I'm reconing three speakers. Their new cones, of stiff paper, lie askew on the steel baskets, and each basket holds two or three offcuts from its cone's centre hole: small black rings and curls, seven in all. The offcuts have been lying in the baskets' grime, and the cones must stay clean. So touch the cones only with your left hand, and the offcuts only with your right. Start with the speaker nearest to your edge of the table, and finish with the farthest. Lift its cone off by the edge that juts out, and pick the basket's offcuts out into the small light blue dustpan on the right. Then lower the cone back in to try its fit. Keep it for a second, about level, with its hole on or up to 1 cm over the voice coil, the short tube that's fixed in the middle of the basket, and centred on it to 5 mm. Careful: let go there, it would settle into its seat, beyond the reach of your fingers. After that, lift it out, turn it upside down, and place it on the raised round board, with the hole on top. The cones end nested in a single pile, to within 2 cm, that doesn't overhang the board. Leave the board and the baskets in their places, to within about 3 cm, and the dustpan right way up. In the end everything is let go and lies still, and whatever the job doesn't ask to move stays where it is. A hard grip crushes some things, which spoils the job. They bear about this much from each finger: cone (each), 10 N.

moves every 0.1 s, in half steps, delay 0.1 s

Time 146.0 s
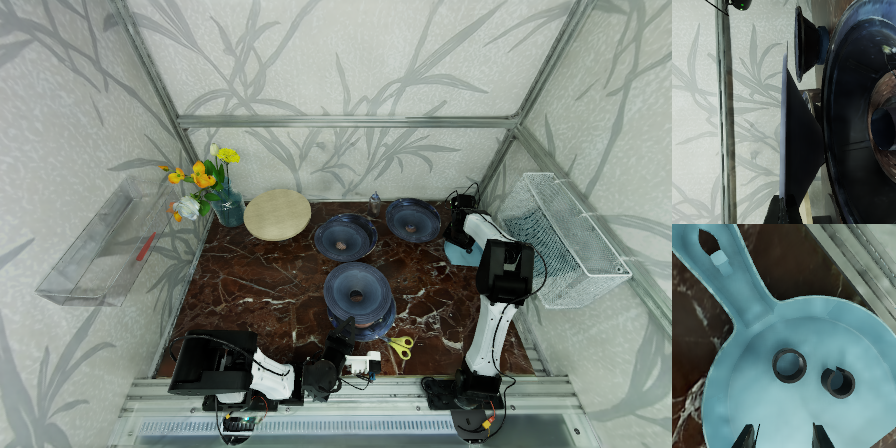C550 R620710397537589528575489435034 L517686313547504588495600498002

R495494497 L514522485500496484500
R497502497 L508526494500496490500
R497506497 L505518497499498494500
R498504500 L505516497500498498500
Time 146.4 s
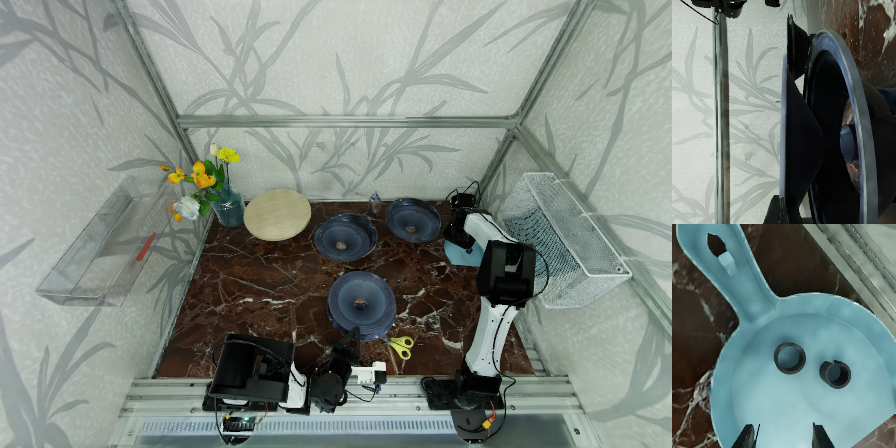C550 R620709396537589528575490435034 L519693312546504589496600498002

R498504500 L504506499
L504502499
L505496497
L505494497
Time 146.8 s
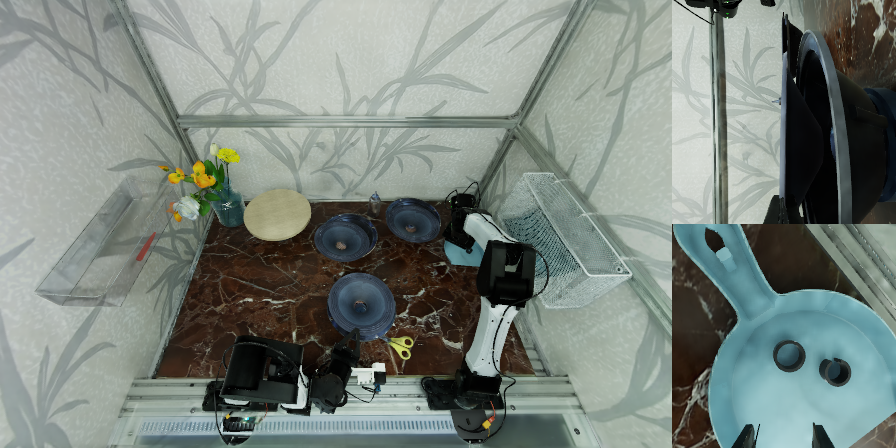C550 R620709396537589528575490435034 L519694312545504589496600498002

L504496499
L505496497
L505498497
L502498498
